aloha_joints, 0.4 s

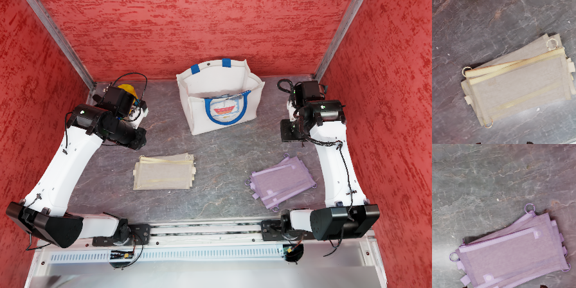R joints 2 77 85 -81 -1 2, 268 -295 251, 29 0 -96, 0 -100 0, 47. L joints -20 79 87 -80 1 1, 263 209 253, 27 -11 -96, -35 -94 1, 31. Camera -115 -40 934, 47 -1 -88, -3 -100 -1
[-0.345, 1.383, 1.516, -1.391, 0.013, 0.013, 0.33, 0.038, 1.340, 1.477, -1.407, -0.011, 0.031, 0.50]

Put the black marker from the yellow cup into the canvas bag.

done
